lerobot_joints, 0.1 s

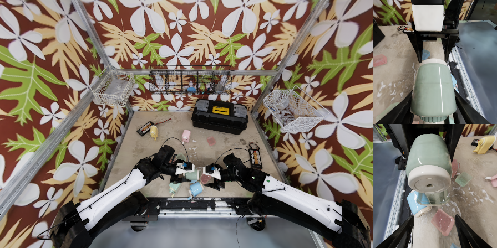R joints 48 55 27 -15 -27 -22, 123 -45 124, 7 79 -61, 99 -11 -2, 74. L joints -40 59 36 -25 42 37, 129 48 157, -7 -82 -57, -100 8 1, 57. Camera -44 63 795, 63 0 -78, 0 -100 0
{"right_j1.pos": 48.0, "right_j2.pos": 54.6, "right_j3.pos": 27.3, "right_j4.pos": -15.3, "right_j5.pos": -27.2, "right_j6.pos": -21.8, "right_grip.pos": 79, "left_j1.pos": -40.0, "left_j2.pos": 58.9, "left_j3.pos": 35.7, "left_j4.pos": -25.5, "left_j5.pos": 41.7, "left_j6.pos": 37.1, "left_grip.pos": 61}

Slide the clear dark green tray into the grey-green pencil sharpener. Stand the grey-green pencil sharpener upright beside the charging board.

{"right_j1.pos": 45.9, "right_j2.pos": 51.6, "right_j3.pos": 25.7, "right_j4.pos": -14.0, "right_j5.pos": -31.4, "right_j6.pos": -23.4, "right_grip.pos": 79, "left_j1.pos": -39.9, "left_j2.pos": 58.8, "left_j3.pos": 35.8, "left_j4.pos": -25.9, "left_j5.pos": 41.5, "left_j6.pos": 37.2, "left_grip.pos": 17}
